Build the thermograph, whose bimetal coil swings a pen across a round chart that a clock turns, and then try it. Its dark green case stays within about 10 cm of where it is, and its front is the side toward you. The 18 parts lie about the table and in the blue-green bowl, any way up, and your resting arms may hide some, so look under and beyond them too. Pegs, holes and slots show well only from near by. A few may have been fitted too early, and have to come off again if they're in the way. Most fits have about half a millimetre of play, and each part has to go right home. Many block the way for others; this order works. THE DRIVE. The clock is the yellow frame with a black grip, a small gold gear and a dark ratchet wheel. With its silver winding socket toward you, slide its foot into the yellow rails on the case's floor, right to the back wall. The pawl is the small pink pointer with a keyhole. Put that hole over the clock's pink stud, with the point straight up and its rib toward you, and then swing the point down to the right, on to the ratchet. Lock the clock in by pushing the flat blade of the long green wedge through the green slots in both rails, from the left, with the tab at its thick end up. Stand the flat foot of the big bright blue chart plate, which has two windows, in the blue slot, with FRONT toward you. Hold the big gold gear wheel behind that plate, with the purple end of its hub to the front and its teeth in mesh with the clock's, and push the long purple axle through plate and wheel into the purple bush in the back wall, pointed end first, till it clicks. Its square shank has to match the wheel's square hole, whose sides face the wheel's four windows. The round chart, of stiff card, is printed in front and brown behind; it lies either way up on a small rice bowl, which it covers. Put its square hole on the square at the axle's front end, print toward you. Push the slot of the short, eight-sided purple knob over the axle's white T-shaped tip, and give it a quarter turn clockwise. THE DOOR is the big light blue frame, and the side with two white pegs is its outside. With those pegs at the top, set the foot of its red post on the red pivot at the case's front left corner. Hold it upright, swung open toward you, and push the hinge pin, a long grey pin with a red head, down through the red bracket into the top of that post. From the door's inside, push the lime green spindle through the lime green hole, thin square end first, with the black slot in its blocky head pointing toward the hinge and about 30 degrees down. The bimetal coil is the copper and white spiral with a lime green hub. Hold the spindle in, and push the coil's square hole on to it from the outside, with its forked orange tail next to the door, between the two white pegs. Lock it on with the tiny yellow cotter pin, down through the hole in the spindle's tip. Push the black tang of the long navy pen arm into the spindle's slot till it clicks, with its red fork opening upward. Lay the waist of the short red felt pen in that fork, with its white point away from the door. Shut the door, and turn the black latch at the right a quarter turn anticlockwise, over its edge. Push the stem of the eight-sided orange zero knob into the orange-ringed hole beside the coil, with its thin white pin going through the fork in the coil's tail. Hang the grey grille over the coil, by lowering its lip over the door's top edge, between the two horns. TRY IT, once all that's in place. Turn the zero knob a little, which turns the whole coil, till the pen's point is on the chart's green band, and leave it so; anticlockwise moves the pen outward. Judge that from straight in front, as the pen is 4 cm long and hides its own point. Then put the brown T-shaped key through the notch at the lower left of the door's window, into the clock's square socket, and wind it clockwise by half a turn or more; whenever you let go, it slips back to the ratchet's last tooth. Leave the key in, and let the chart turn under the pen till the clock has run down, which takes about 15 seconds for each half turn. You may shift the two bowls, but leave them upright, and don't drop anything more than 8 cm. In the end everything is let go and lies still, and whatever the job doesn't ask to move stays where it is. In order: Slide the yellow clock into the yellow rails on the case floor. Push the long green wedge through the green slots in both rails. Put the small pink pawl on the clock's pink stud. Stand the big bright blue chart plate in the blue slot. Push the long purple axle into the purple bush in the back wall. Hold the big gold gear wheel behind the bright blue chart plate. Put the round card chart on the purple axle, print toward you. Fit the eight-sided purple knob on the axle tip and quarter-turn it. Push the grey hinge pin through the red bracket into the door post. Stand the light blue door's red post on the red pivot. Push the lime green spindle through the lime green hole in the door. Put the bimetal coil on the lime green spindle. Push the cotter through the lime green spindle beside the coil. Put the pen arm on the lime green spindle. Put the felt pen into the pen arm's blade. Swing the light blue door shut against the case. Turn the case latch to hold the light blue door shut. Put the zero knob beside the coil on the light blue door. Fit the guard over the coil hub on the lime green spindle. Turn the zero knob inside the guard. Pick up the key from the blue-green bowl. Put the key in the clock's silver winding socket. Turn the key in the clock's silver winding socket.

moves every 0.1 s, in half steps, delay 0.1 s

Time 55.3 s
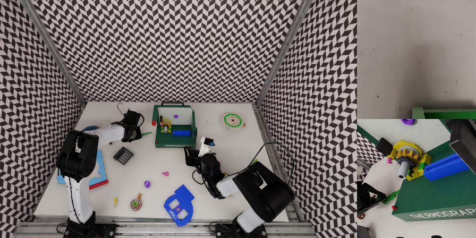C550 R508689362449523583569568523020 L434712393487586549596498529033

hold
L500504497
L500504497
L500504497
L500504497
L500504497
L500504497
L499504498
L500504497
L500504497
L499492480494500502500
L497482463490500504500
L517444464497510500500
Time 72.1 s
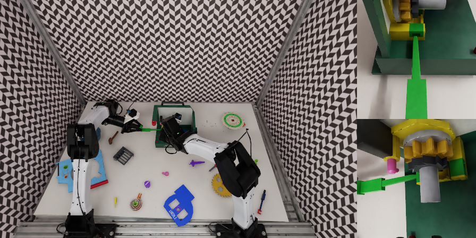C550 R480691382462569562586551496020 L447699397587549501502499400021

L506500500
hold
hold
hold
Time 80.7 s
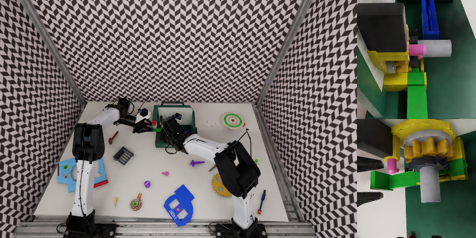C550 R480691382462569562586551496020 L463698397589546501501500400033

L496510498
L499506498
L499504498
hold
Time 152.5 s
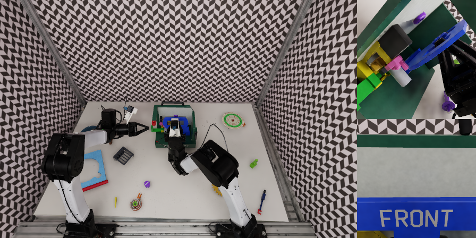C550 R494681394499497600600498501028 L460683386593523527535430438020

R505540496493502492500
R506530498493502495500
R504532499491502492500
R504532499491502492500
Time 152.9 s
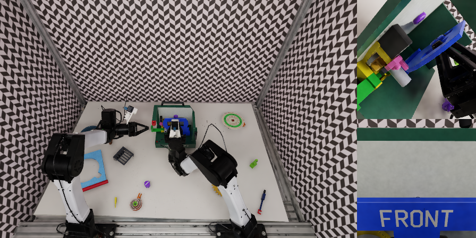C550 R494682394499497600600498501028 L460683386593523527535430438020

R506532500489502494500
R506534500490502495500
R506534498490502495500
R505534496492502494500
R505534496492502494500
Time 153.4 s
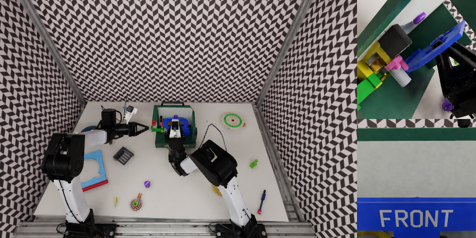C550 R494682394499497600600499500028 L460683386593523527535430438020

R504534499492502494500
R504536499491502492500
R504536499489502491500
R503538500489502491500
R503536500491502492500
R503536497492502491500
R503536500492502491500
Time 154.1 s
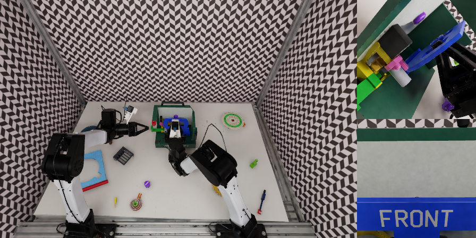C550 R494682394500497600600499500028 L460683386593523527535430438020

R503536500491502492500
R503536500489502491500
R503536500489502491500
R503536500489502491500
R503536500489502491500
R501514502496500495500
R500494503500500500500
R500494503
R498496501
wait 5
R498496501
R498496501
R498498501
R500502500
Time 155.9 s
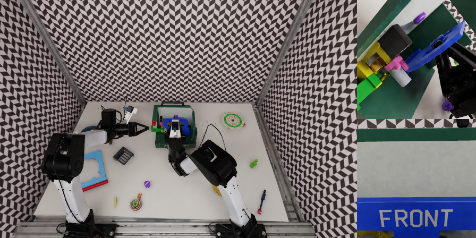C550 R494682394500496600600500500028 L460683386593523527535430438020

R500502500500500500514
R500502500500500500510
R500492500
R500480500509500508500
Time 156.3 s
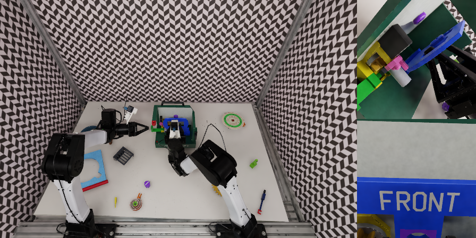C550 R494685394499501600600496501039 L460683386593523527535430438020

R500478500509500508500
R500478500509500508500
R500482500508500506500
R500486500507500505500
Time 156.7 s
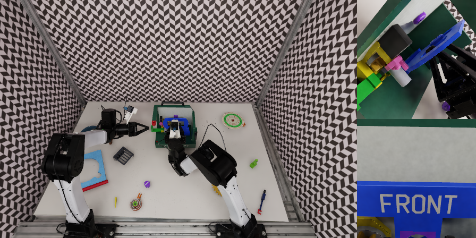C550 R494684394499499600600498501039 L460683386593523527535430438020

R500492500
hold
hold
hold
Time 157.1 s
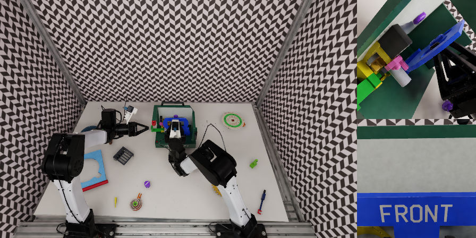C550 R494683394500496600600500500039 L460683386593523527535430438020

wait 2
R504496486500502500500 L474486504506496500500
R509490474503506503500 L448470508513490502500
R511488470503506503500 L443466507514490501500
R502496453500502500500 L476460476518488503500
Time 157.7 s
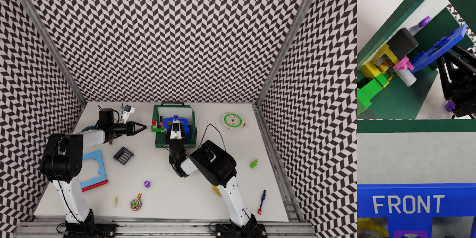C550 R496684393501497600600499499039 L455681387592523531538432438020

R499506440493500495500 L518466445518488503500
R497502447495500497500 L532474443514490501500
R505476451492500497500 L547468454517488501500
R516460457489500496500 L548468464520484501500
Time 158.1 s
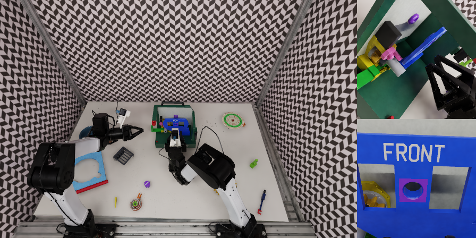C550 R496690385500502600600494500039 L455678379590523537543436436020

R524456458486500496500 L547476459517484501500
R532448464485502497500 L553474457520482501500
R539450469480502496500 L553472460521480500500
R543454471480502496500 L548474461518480500500
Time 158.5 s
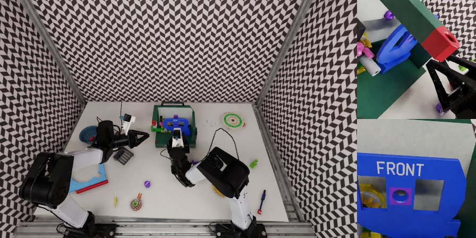C550 R500682379501508600600491500039 L464676370588522543547442434020

R553454475479504497500 L548474461518482500500
R560464475476504497500 L547476459518482503500
R567470476475504495500 L549480455518484503500
R571474473472504495500 L552488453515490505500
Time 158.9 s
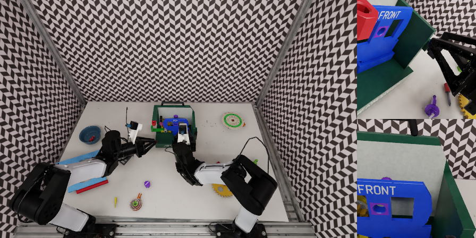C550 R507672376503515599600491498039 L473674360585520548551448432020

R570480471472504495500 L551496455512494508500
R569488470469502495500 L550504460508498509500
R572486470470502496500 L545518464505504515500
R574480470470502496500 L542534466500510521500
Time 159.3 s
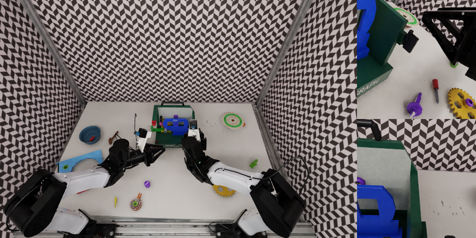C550 R518667372507525597599489496039 L484674351586521547551453428020

R566472472476502500500 L536538474498512523500
R561458476480504504500 L532538491497514524500
R561450479484504506500 L526538509495516525500
R560450480487504506500 L523544514493516525500
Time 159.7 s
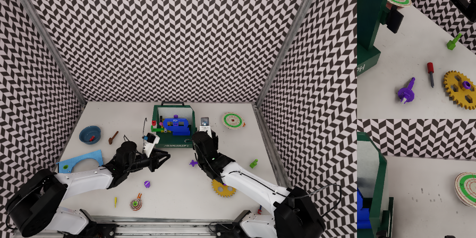C550 R529662370510535593599487494039 L489678346586530541550457425020

R557442483492506509500 L522554510488522529500
R551442485495506510500 L521560506484528530500
R533454490499504508500 L515548503486522523500
R518468490501502507500 L511550498483526523500
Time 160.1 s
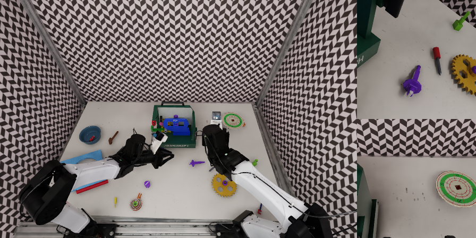C550 R539655369514538591599488490039 L492684350585542531549460422020

R505482490500498506500 L511554491478530524500
R502482493500498506500 L514550504477532522500
R502478493502500506500 L514544507480530520500
R503476495504500507500 L507536499483524514500
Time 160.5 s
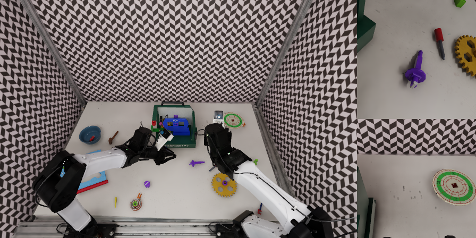C550 R540655368514540591599488490039 L495689352583553518544459420020

R502476496505500506500 L502536487479524513500
R502482496505500506500 L500536482478526511500
R502490499 L503534485477526510500
L504528489480520507500
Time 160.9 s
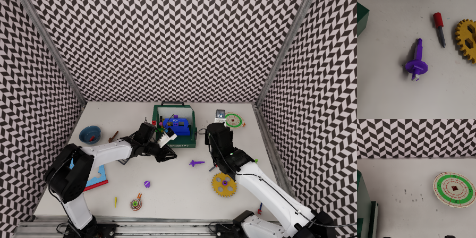C550 R540652368513538591599491490038 L495692353581559506538456419020

L503522492484516506500
L503516497489512502500
L504514502490510501500
L504512499492508499500
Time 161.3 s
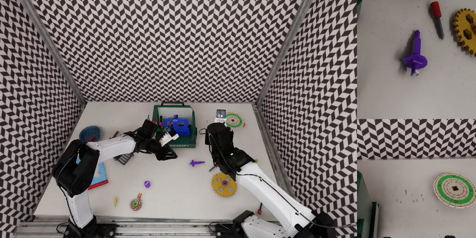C550 R540652368513538591599491490038 L496694354579561498534453419020

L503512495492506499500
L502510493492504499500
L503510495494504500500
L505510496494504500500
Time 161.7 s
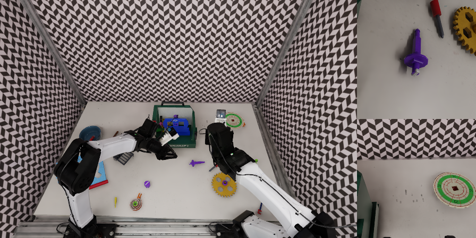C550 R540652368513538591599491490038 L496694354579561496533452419020

L503508497
L502504499
hold
hold
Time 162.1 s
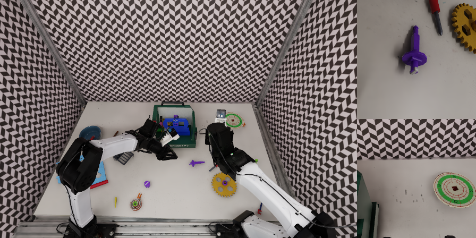C550 R540652368513538591599491490038 L496696353579561494532450420020

hold
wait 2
L504502507513500502500
L506504513526502506500
L510506512538502507500
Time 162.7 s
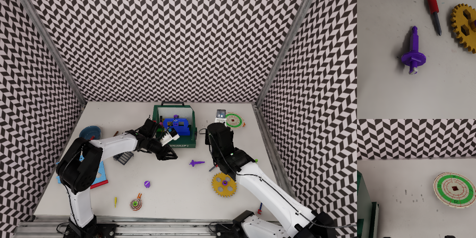C550 R540652368513538591599491490038 L496695354579561494532451419020

L511508506542504509500
L515506495545506509500
L515498495548506509500
L514488498552506508500
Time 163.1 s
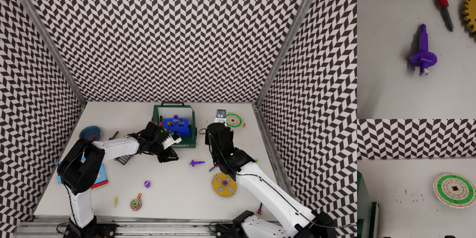C550 R540652368513538591599491490038 L498699353576565500530465411020

L514480501552504505500
L513480500546504505500
L510482499541502504500
L508484501534502502500
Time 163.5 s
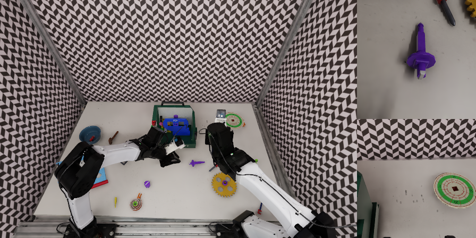C550 R540652368513538592599492490038 L500700351574567509526483405020

L506484498528502502500
L505484493524500500500
L505482493520500501500
L503480495516500500500
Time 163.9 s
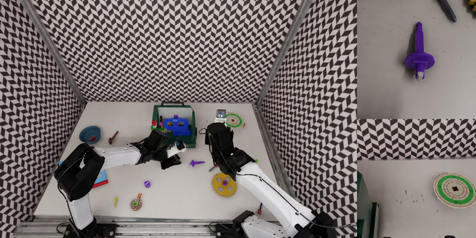C550 R540652368513538592599492490038 L501702350573568512524492403020

L501478502514498498500
L500478503513496497500
L500478503511496498500
L498478501510498496500
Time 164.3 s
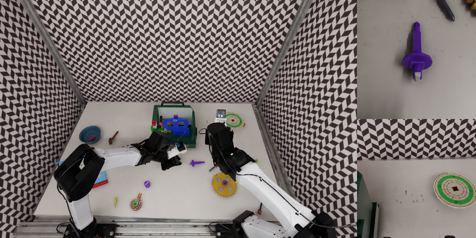C550 R540652368513538592599492490038 L501702350572568514524494403020

L501480502509498498500
L501488502
hold
L499504498
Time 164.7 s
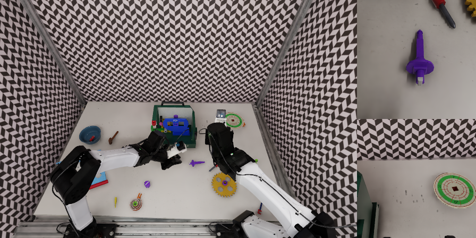C550 R540652368513538592599492490038 L501699350573566517524498403020

L499506498
hold
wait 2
L521514506500500497500
L540524513502498496500
